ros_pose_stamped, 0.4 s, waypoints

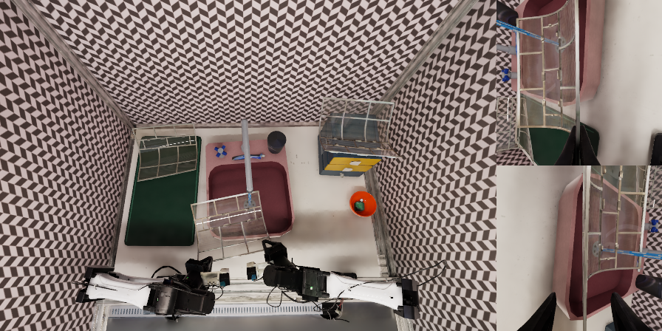R 124 -35 180, 53 43 -73, 76 13 63, 51. L 92 167 186, 60 -37 -72, -79 -11 -60, 2. Camera 89 27 1150, 35 0 -94, -1 -100 0
right_pose: {position: {x: 0.1238, y: -0.0348, z: 0.1802}, orientation: {x: 0.555, y: 0.746, z: 0.356, w: 0.092}}
right_gripper: {position: 0.0511}
left_pose: {position: {x: 0.0917, y: 0.1673, z: 0.1861}, orientation: {x: -0.649, y: 0.661, z: -0.366, w: 0.091}}
left_gripper: {position: 0.0019}

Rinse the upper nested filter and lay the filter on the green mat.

right_pose: {position: {x: 0.1236, y: -0.0854, z: 0.2195}, orientation: {x: 0.568, y: 0.733, z: 0.359, w: 0.105}}
right_gripper: {position: 0.0516}
left_pose: {position: {x: 0.1069, y: 0.1813, z: 0.1859}, orientation: {x: -0.685, y: 0.619, z: -0.367, w: 0.116}}
left_gripper: {position: 0.0000}
